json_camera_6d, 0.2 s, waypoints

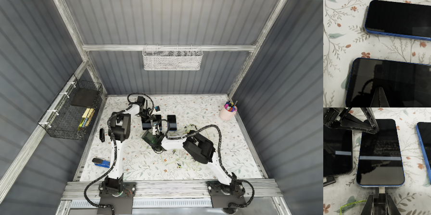R -33 189 980, 0 -24 97, 100 -7 -2, 18. L -52 86 1054, 66 38 65, 16 77 -61, 0. Camera 894, -1 -63 -77
{"right": {"position": [-0.033, 0.189, 0.980], "rotation": [-0.076, -0.967, -0.243, 0.997, -0.074, -0.021], "gripper": 0.018}, "left": {"position": [-0.052, 0.086, 1.054], "rotation": [0.732, -0.508, -0.455, 0.157, 0.775, -0.613], "gripper": 0.000}}

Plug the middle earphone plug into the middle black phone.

{"right": {"position": [-0.030, 0.188, 0.980], "rotation": [-0.083, -0.965, -0.248, 0.996, -0.075, -0.041], "gripper": 0.000}, "left": {"position": [-0.054, 0.097, 1.061], "rotation": [0.751, -0.502, -0.430, 0.156, 0.767, -0.623], "gripper": 0.000}}
